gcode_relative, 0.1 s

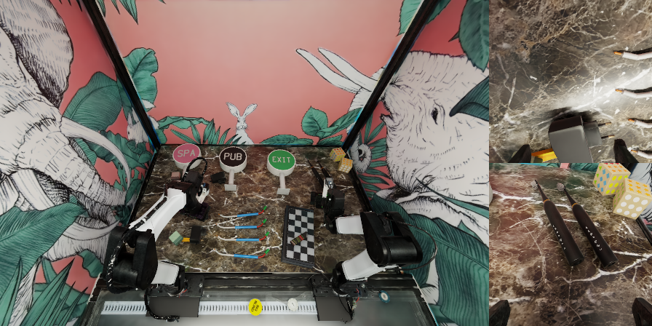R 376 -336 70, 85 -22 -47, -16 -97 18, 97. L 248 247 95, 10 -6 -99, -31 -95 3, 64. Camera -118 60 892, 64 -1 -77, 0 -100 1

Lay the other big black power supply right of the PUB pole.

T2 G91 G1 X-5.8 Y1.0 Z0.0 A0.3 B0.4 C1.8 S64.4
